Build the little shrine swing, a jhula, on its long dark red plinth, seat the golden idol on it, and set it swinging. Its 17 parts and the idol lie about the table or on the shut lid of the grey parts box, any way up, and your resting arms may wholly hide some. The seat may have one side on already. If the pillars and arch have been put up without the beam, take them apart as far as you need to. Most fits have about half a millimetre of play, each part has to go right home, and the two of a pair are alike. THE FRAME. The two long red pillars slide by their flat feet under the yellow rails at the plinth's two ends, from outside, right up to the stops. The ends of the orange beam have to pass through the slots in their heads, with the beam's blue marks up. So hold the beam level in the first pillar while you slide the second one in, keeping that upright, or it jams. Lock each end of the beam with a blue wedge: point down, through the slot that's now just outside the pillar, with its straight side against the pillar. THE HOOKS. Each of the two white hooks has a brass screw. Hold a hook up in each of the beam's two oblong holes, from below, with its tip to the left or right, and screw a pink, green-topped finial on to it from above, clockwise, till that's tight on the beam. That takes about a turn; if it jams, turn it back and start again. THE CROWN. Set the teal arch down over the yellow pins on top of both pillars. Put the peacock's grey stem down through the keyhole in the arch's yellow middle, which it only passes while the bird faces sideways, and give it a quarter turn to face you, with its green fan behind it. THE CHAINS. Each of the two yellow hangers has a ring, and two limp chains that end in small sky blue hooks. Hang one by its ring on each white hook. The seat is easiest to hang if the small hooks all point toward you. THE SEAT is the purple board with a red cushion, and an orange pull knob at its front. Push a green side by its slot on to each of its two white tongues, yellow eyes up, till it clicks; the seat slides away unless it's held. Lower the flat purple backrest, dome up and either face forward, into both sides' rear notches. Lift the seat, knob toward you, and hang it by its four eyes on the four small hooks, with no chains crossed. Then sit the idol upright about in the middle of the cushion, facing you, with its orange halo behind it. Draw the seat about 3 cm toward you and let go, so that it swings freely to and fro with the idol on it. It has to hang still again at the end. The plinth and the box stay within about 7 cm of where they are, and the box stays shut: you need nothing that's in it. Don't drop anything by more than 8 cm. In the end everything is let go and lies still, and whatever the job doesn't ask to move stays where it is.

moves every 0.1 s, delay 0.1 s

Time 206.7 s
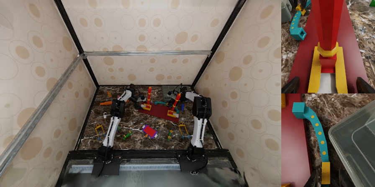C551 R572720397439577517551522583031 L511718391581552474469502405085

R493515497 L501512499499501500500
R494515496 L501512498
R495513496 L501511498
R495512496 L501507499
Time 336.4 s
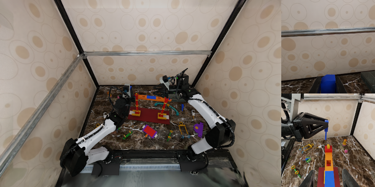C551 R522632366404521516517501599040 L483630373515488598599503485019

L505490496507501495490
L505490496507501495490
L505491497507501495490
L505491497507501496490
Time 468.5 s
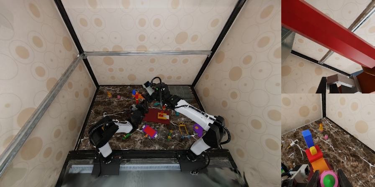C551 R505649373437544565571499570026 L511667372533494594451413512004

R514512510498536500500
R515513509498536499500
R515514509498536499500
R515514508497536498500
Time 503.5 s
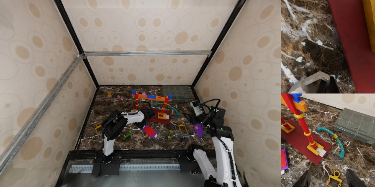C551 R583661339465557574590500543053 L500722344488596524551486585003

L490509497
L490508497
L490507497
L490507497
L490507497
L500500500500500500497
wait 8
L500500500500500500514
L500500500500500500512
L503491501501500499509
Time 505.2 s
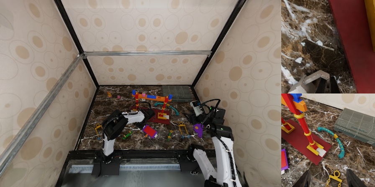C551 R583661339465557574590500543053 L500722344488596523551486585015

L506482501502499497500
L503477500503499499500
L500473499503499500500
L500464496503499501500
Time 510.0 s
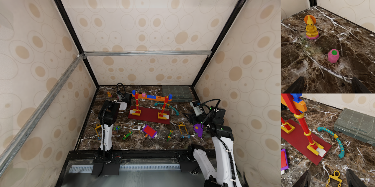C551 R583661339465557574590500543053 L448713410448548570579497561071

L496495519508499507500
L496494515508499505500
L496491514508499504500
L497489514508499503500
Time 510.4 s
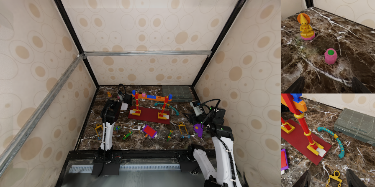C551 R583661339465557574590500543053 L448716412447546571580501559071

L496488512508498503500
L496490510506498502500
L496491509506498501500
L496492508505498501500
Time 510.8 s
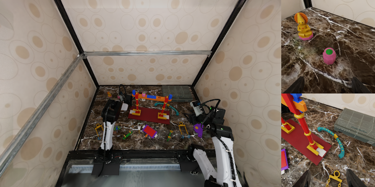C551 R583661339465557574590500543053 L448718412447546571581503559071

L497491508505498501500
L497489509506498501500
L497488509506498501500
L497487509506498500500
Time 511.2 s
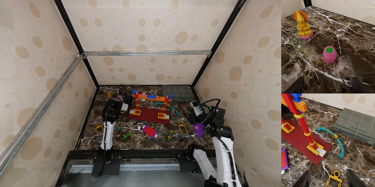C551 R583661339465557574590500543053 L448719412447546571581504558071

L497487509506498500500
L497487509506498500500
L496489508506498500500
L496492505505498500500
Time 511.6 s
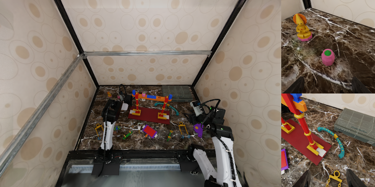C551 R583661339465557574590500543053 L448716414446543572581501559071

L496496502503498500500
L498499501
hold
hold
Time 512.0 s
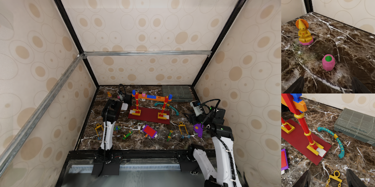C551 R583661339465557574590500543053 L447716414445542572580500560071

hold
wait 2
L501501506501504499500
L502503511502508498500
L497507516502511499500
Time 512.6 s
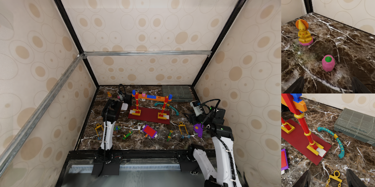C551 R583661339465557574590500543053 L446715415446541573580499560071

L494511518501512499500
L497511513500511500500
L498511510499509500500
L501508509498507500500
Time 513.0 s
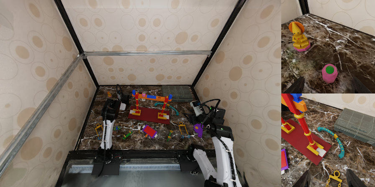C551 R583661339465557574590500543053 L442719419450540577583499555071

L501508508498506500500
L499507509499504500500
L499505508499503499500
L499504509500503499500
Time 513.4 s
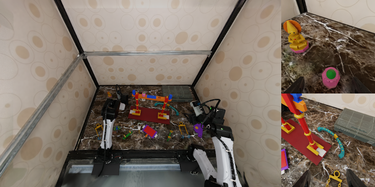C551 R583661339465557574590500543053 L440721421450541576584501554071

L500503508
L501502508500503499500
L501501508
L503499507
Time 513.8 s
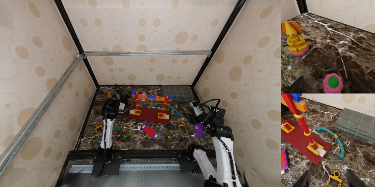C551 R583661339465557574590500543053 L439721423450540576584501555071

L504500504500503499500
L505502502499503499500
L505503502499503499500
L505503502499503499500
L505503501499503499500
L505502501499503500500
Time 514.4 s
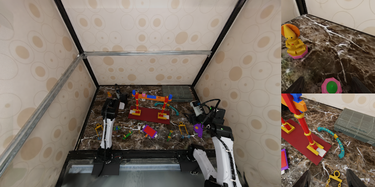C551 R583661339465557574590500543053 L439721424450540577584500554071

L504502501
L503501500
L502501500
hold
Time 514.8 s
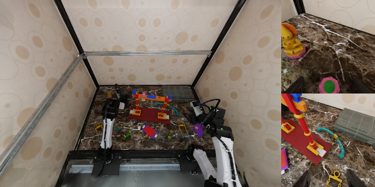C551 R583661339465557574590500543053 L439721424452541577585500553071

hold
L501500500
L502500500
L502500500
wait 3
L500499500501500499460
L500499501501500499460
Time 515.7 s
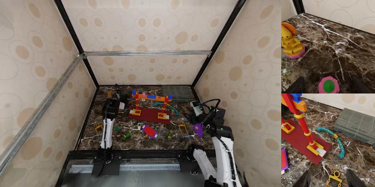C551 R583661339465557574590500543053 L439721424452541577585501553042

L500499501501500499461
L501499500501500499481
L501499500501500500486
L501499500500500500486
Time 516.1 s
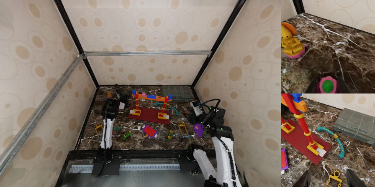C551 R583661339465557574590500543053 L439721424452541578585500553027

L500499500500500500486
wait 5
R497500502497500498500 L500492497
R493500503494500496500 L500484493498501500490
R479507502489495494487 L500473489498503500490
R469514500485492491487 L500462486498506500490
R460521494484489488482 L505450474500512499490
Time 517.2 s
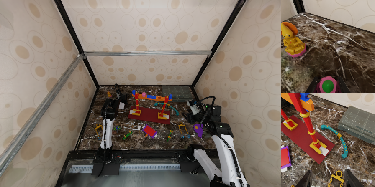C551 R575663340461564566586499552041 L440719422453543577586501551027

R459524491484489486488 L510443463501518499490
R460521486488489483483 L510452444497522500490
R461519484491489482488 L509460436493524500490
R461516478495488480491 L509466432492525500490
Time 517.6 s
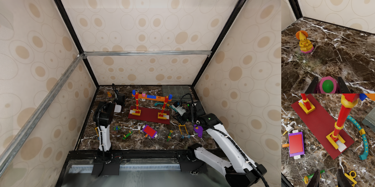C551 R555672333460581542569497572018 L442704402471547583595501532027

R462514475498488480500 L509471430490526500490
R461512475498488480500 L510475429489526500490
R461511476498489481500 L511479428488526500490
R459507492495494483500 L512482428487526500490
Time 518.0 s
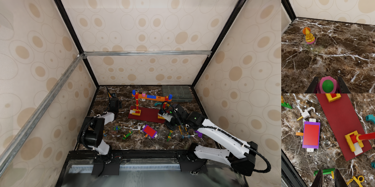C551 R540677324467589532553489584016 L443693384489551585599501512027

R458505505493498484500 L513486426486526500490
R456509520491503485500 L514480429488526499490
R456515525491505485500 L515474431490526499490
R457526524490505484500 L516476431490526499490
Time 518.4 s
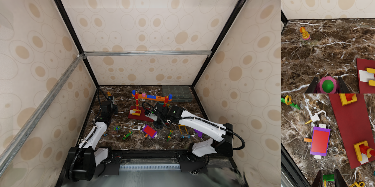C551 R520681331481596522550490586016 L445679362509555583599501488027

R458534523490504483500 L518475432491526498490
R462544521490504482500 L519473434492526498490
R467551519491505482500 L519473434493525498490
R474556515491504482500 L516477444494522498490
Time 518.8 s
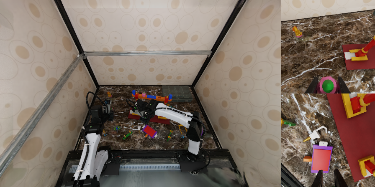C551 R503695341495599513552492585016 L446667345524557579596500470027

R479558512492503483500 L513480452495519498490
R491541506494502486500 L510485470497514499490
R501525500496501490500 L507490485500510501490
R509507495498500492500 L508495492501507500490
